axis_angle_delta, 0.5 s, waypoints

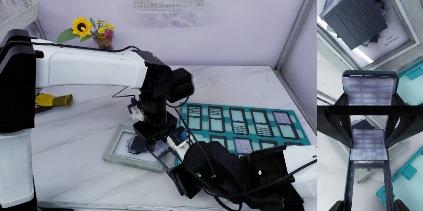R 132 -60 82, 58 52 -63, 67 -74 1, 54. L 198 -1 85, -4 -2 -100, 68 -73 -1, 47. Camera -148 -32 558, 73 5 -68, 5 -100 -2

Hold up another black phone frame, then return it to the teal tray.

right gripper: 4.0
left position: -0.1 0.1 0.2; rotation: -0.48 0.11 -0.87 0.2; gripper: 4.3
